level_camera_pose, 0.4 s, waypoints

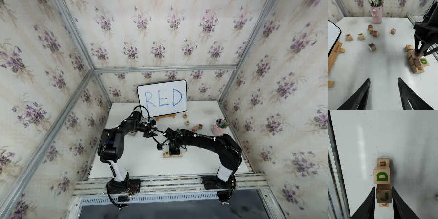R 45 841 332, -24 97 -1, -4 0 100, 29. L -62 796 468, 86 51 3, 4 -2 -100, 52. Camera 910, 0 76 66, 100 0 0
R511710333476597499496500600029 L484699367586551503504498400052

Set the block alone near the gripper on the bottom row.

R511710333476597499496500600052
